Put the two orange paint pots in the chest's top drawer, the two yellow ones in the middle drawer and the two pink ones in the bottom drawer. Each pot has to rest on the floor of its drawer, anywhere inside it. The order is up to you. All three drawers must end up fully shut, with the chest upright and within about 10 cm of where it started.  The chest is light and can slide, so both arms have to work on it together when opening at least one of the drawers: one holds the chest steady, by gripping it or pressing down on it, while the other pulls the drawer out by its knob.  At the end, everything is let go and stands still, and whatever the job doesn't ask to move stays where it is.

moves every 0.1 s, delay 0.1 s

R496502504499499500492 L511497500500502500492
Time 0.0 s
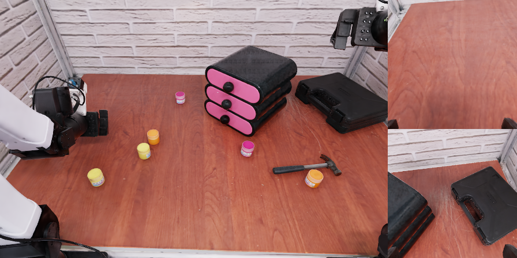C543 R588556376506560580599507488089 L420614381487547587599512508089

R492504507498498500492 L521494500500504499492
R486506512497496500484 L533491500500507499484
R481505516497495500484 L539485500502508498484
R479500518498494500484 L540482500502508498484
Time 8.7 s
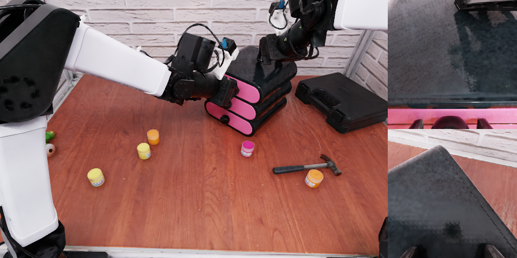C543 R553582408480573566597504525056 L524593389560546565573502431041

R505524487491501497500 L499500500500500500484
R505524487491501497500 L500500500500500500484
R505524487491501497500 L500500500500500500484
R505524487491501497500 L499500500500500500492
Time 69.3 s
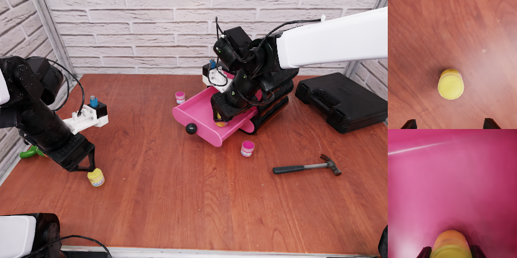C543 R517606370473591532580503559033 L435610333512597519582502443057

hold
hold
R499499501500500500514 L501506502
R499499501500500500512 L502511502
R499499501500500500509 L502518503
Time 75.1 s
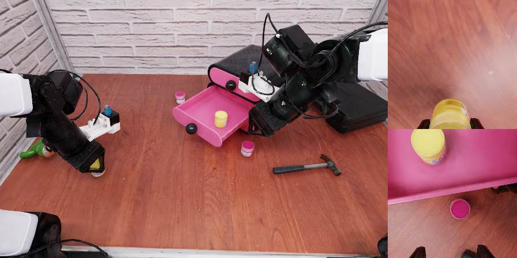C543 R537599352473591532580504559043 L439617339512597521581503441033

L522468513498498500490
L525472515497497500490
L526475517497496500490
L527476519498495500490
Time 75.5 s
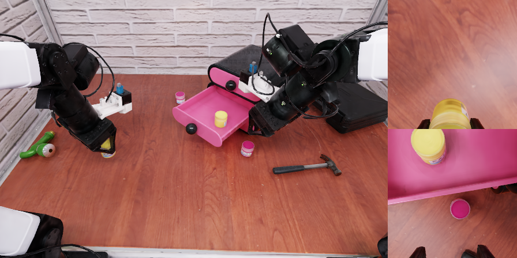C543 R537599352473591532580504559043 L447607344513597520578503438033

L528477520499495500490
L528477521499495500490
L529478522499495500490
L529479523499495500490
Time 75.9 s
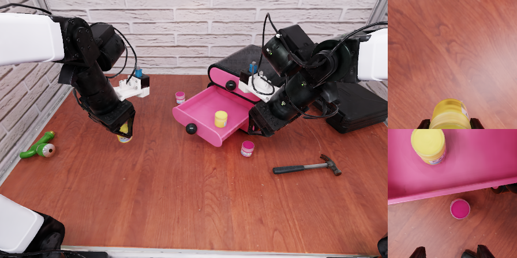C543 R537599352473591532580504559043 L457600351513597519578502438033

L530481522499496500490
L530483522499496500490
L531485522500496500490
L532486523500496501490
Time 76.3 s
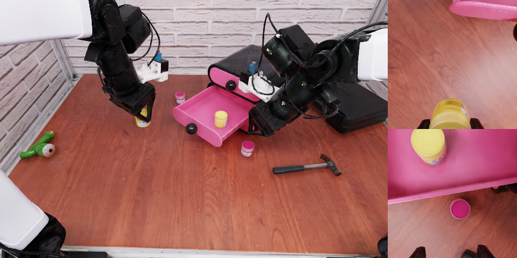C543 R537599352473591532580504559043 L468595358513597519578502438033

L532488523500497501490
L533489525500497501490
L532492524499497500490
L532493524499497500490
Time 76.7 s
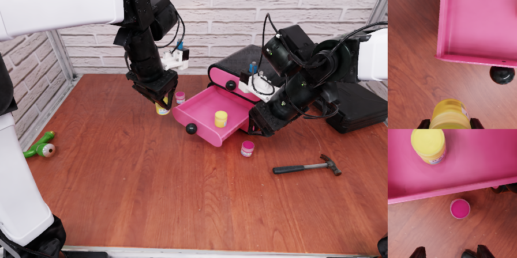C543 R537599352473591532580504559043 L480592366513597519578502437033

L532497522499497501490
L533499520499497501490
L530504515499497501490
L526507511499497501490
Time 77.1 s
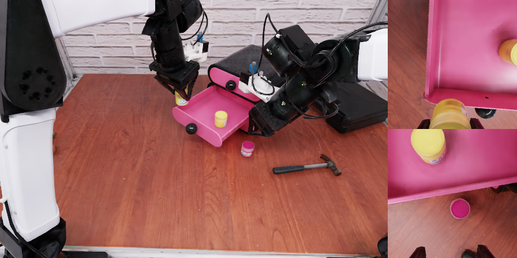C543 R537599352473591531580504559043 L492591373514597519577501437033

L518511506499497501490
L515513505500497501490
L511513504501497500490
L510513506501497500490
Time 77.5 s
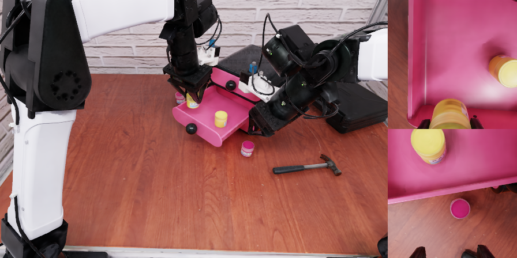C543 R537599352473591531580504559043 L498595374513598517577501437033

L508514506501497500490
L507516506
L506517505
L506517504
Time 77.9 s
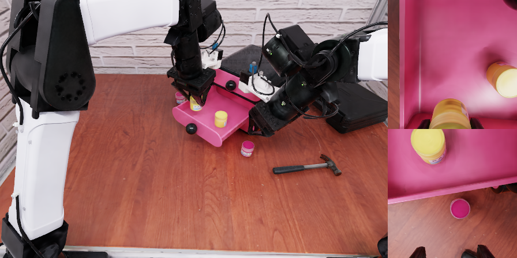C543 R537599352473591531580504559043 L500597374513598517578501437033

L505517504
L505518505
L504514505
L504513506
